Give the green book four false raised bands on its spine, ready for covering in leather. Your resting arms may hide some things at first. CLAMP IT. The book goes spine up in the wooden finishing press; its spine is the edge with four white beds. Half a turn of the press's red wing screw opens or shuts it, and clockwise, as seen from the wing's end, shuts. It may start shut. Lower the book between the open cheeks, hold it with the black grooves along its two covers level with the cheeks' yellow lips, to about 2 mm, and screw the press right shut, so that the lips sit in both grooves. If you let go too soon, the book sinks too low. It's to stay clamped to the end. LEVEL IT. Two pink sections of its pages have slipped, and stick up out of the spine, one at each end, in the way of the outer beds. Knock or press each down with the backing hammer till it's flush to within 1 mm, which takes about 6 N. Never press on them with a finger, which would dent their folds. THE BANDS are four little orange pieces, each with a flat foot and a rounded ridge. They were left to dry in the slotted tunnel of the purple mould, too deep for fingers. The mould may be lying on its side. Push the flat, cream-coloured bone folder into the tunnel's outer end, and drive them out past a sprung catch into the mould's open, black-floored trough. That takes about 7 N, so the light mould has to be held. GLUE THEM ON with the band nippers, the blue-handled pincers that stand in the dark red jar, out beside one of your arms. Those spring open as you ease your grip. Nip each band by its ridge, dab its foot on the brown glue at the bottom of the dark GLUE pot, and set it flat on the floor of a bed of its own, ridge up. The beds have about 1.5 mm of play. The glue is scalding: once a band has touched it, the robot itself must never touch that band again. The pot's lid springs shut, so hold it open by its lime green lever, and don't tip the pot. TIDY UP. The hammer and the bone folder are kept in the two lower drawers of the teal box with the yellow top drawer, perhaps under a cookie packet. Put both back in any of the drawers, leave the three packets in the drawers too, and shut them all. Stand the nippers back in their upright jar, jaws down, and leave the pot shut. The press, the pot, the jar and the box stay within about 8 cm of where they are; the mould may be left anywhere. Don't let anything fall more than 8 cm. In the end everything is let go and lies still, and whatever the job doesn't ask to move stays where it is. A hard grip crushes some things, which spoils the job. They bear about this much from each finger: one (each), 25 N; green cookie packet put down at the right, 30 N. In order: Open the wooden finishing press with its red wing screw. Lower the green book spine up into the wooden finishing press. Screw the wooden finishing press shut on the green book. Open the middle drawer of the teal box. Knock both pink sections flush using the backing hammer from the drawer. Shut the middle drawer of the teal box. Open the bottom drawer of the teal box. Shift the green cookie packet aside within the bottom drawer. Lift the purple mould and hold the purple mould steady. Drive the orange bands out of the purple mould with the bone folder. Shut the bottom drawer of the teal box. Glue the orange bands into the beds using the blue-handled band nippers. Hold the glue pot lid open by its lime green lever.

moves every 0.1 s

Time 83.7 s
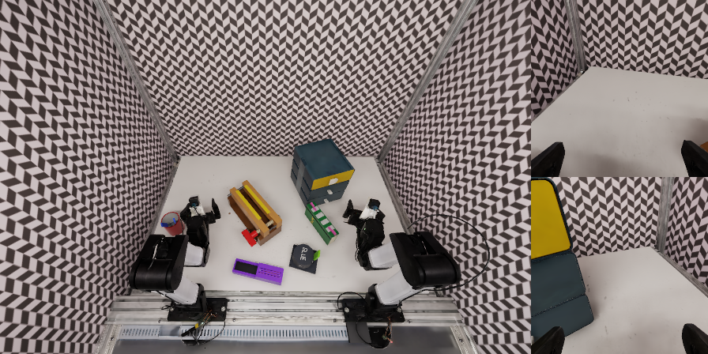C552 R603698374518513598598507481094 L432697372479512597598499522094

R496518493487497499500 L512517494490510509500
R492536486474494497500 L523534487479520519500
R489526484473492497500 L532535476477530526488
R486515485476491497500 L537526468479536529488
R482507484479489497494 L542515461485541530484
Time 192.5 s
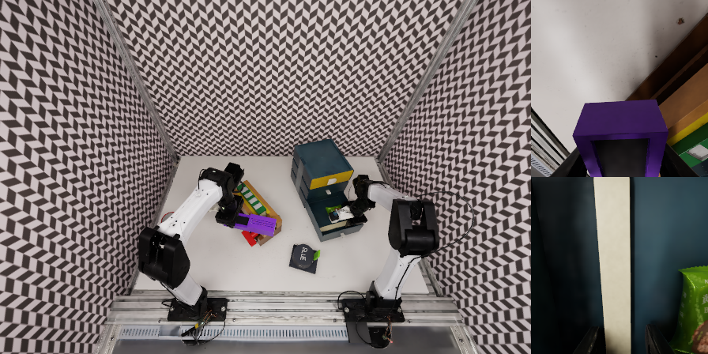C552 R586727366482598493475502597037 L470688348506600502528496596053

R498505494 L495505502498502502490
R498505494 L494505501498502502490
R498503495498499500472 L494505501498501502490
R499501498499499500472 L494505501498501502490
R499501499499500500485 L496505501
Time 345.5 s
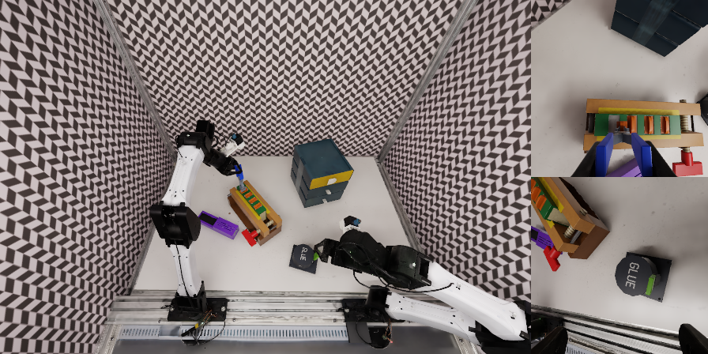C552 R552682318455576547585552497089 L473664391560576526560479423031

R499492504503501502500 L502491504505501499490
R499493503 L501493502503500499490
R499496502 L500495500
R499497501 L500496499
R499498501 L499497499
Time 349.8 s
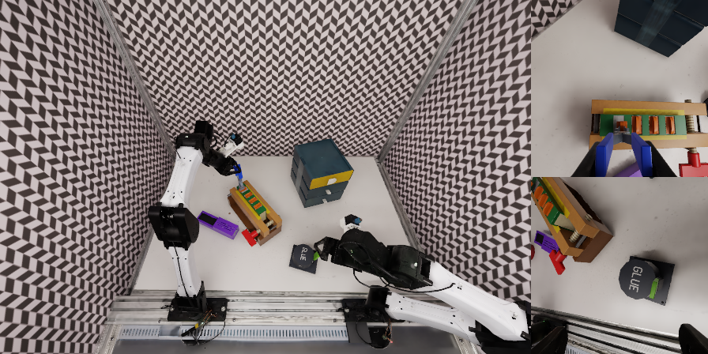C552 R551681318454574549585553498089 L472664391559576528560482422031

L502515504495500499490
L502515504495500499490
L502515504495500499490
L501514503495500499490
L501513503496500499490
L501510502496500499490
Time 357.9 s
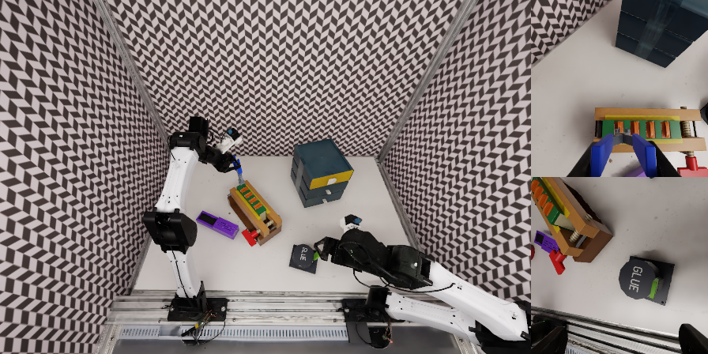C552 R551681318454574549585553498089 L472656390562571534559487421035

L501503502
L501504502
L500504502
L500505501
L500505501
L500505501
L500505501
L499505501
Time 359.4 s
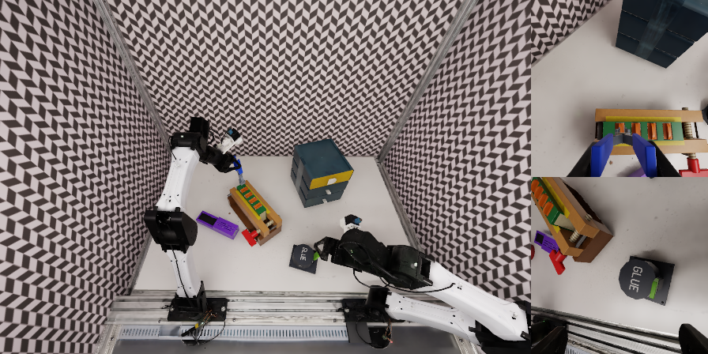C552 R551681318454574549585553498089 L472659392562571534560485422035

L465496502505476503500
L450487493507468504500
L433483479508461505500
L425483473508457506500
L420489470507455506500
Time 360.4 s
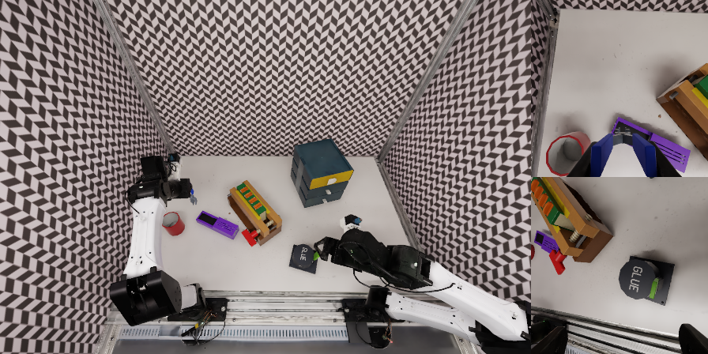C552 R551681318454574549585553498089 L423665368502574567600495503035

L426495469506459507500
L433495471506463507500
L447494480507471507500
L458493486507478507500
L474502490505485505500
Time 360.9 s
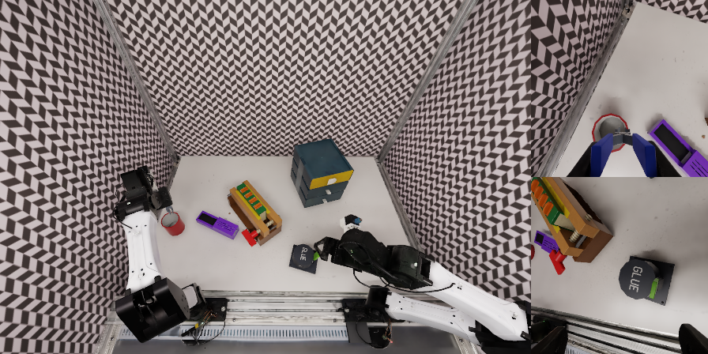C552 R551681318454574549585553498089 L404668359475572564593498538035

L485510490502490504500
L491506492501493503500
L491497495503494504500
L490488498504495505500
L490488497504495505500
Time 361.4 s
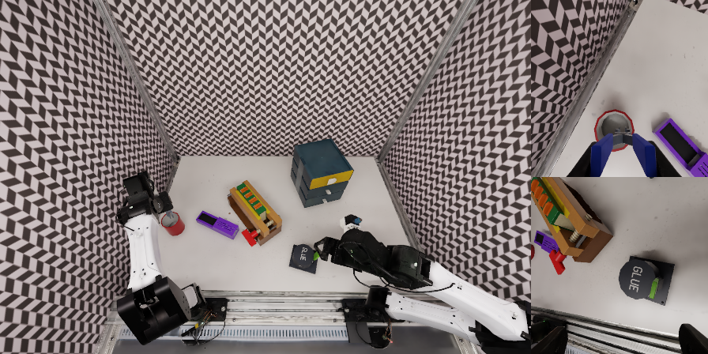C552 R551681318454574549585553498089 L403673357474574563592498540035

L491489496503495504500
L491489496503495504500
L492490497503495504500
L495493498502497503500
L497497499
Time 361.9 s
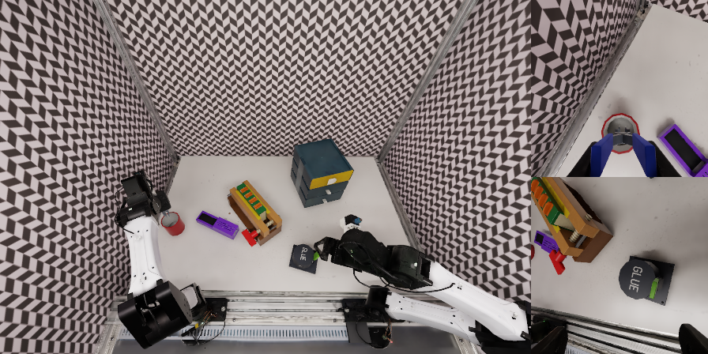C552 R551681318454574549585553498089 L401670356469571564590500544035

hold
hold
hold
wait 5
L496500506505500503500
L492500512511500506500
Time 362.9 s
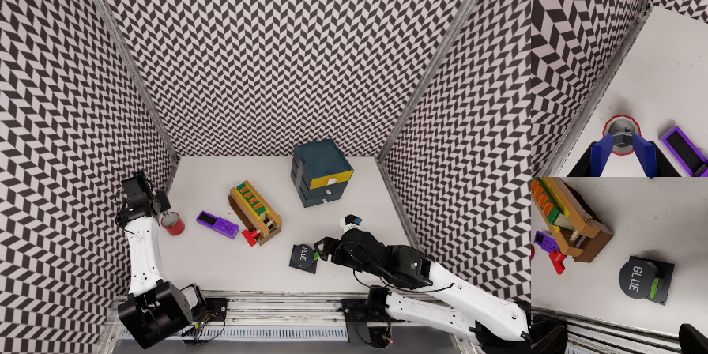C552 R551681318454574549585553498089 L401671357468569564590501544035

L493510510512500506500
L495515507512500507500
L498520503511500506500
L500523501511500506500
L501524499509500505500
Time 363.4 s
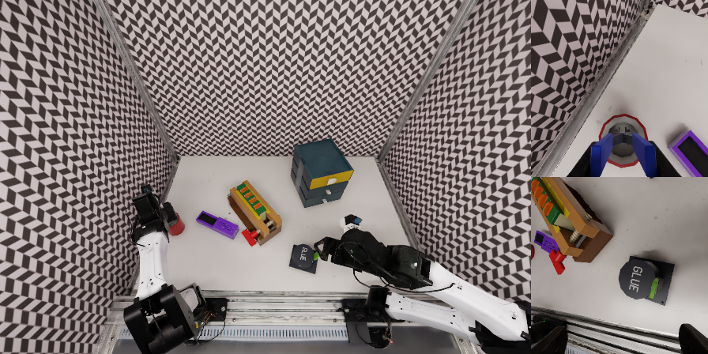C552 R551681318454574549585553498089 L401685355465563569589501545035

L501524499508500504500
L500516501508500504500
L499509502508500505500
L500507501507500504500
L501510498504500502500
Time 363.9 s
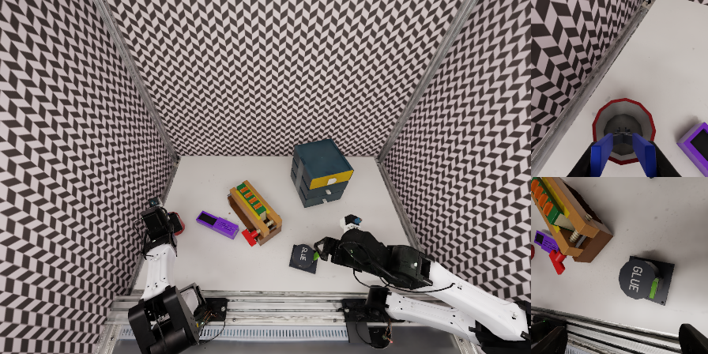C552 R551681318454574549585553498089 L403697352463560571589501545035

L501506499503500502500
hold
L500499501501500501540
L500498501501500500540
L500498501501500500524
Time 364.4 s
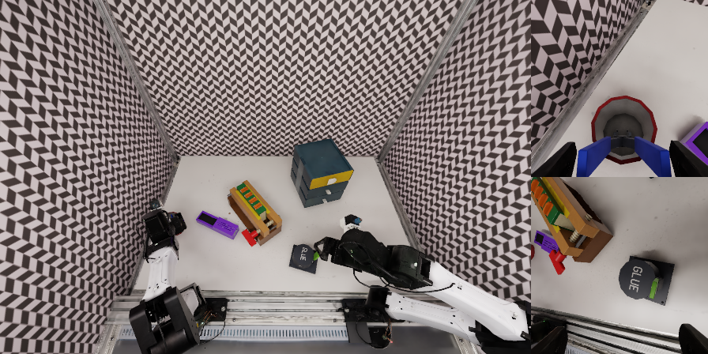C552 R551681318454574549585553498089 L403698352463558572589501545075

hold
hold
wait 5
L502506497497500499500
L504511493494500497500
L505505491493500497500
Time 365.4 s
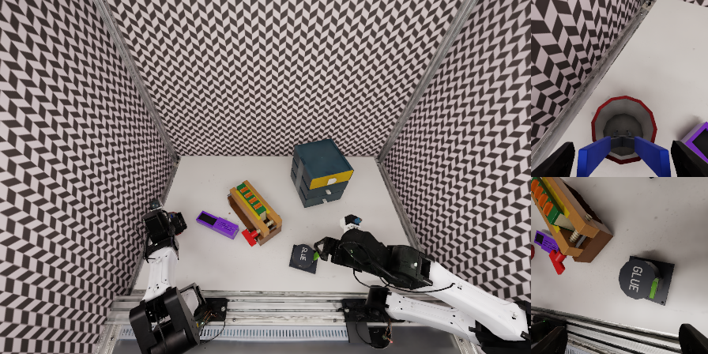C552 R551681318454574549585553498089 L403698351463559572589501545077

L506499490492500496500
L505483492493500497500
L503469494495500498500
L500452499499500500509
L498443502501500501509
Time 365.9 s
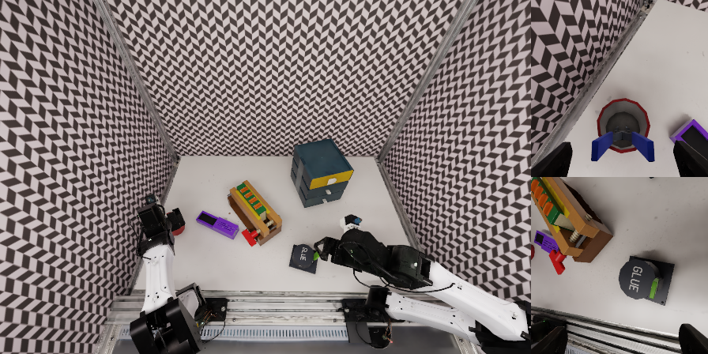C552 R551681318454574549585553498089 L403686351464560571589501545084

L498448504502500501508
L498457504502500501500
L500480500
L501496498497500499500
L502503498496501499500
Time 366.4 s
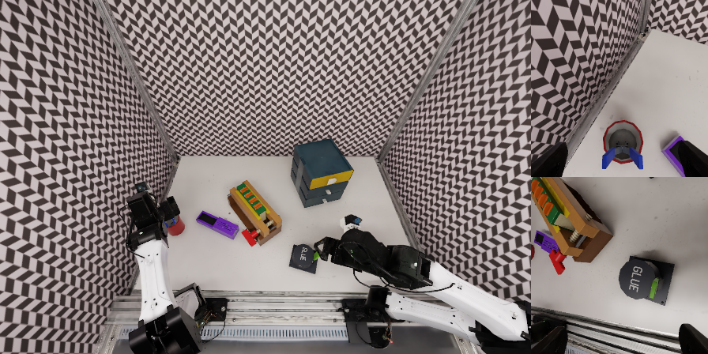C552 R551681318454574549585553498089 L402672352462556574589501545089

L501503498497500499500
hold
hold
hold
hold
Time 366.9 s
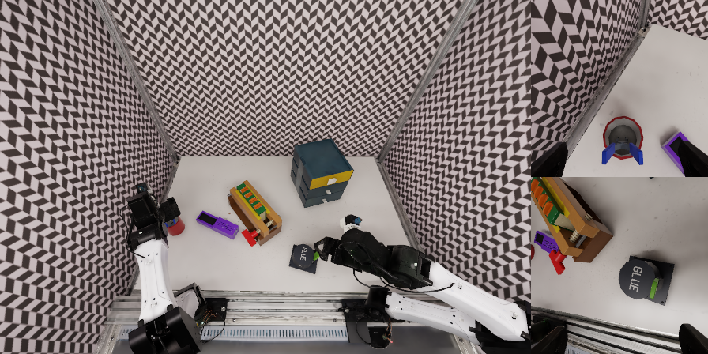C552 R551681318454574549585553498089 L403673352463558573589501545089

hold
hold
hold
hold
hold
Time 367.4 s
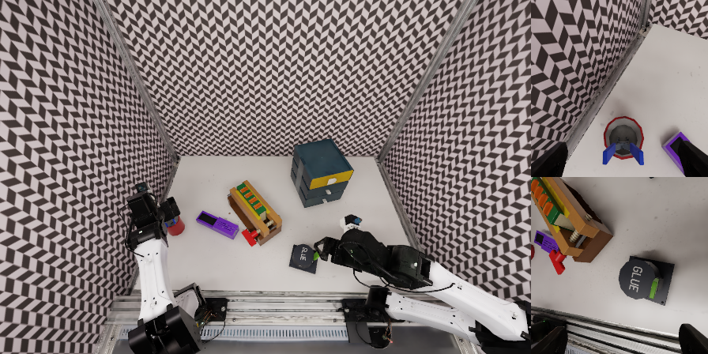C552 R551681318454574549585553498089 L403673352462558572589501546089

hold
hold
hold
hold
hold
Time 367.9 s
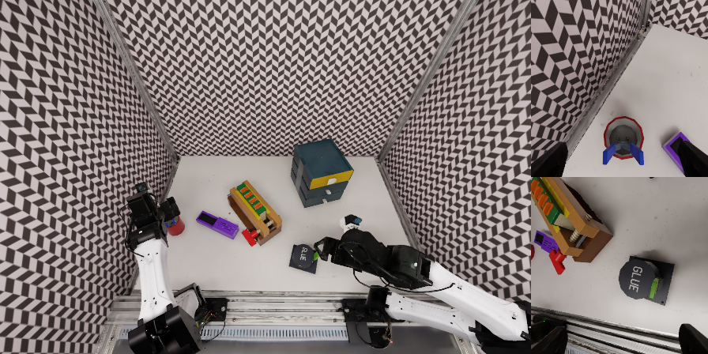C552 R551681318454574549585553498089 L403673352462558572589501546089

hold
hold
hold
hold
hold
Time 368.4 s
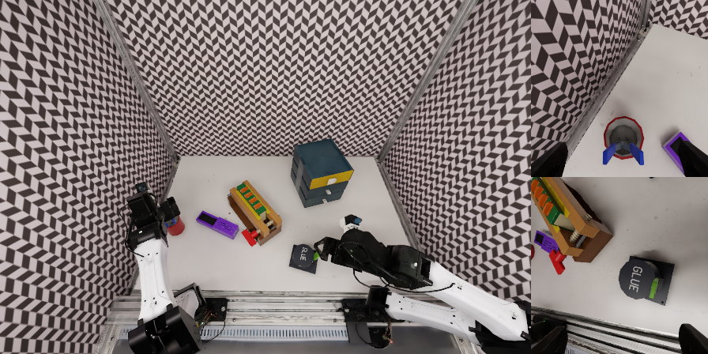C552 R551681318454574549585553498089 L403673352462558572589501546089

done
